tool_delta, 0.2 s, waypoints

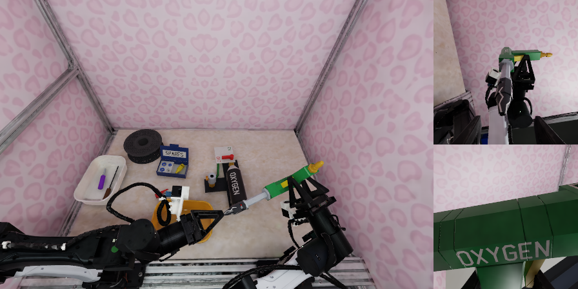R 235 441 272, -40 -31 86, -87 -17 -47, 45. L 15 488 183, 91 1 42, 11 -97 -21, 55. Camera 828, 2 75 66, 100 -3 0

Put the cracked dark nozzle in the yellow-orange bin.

R501497500501500501455 L499498500501500500501
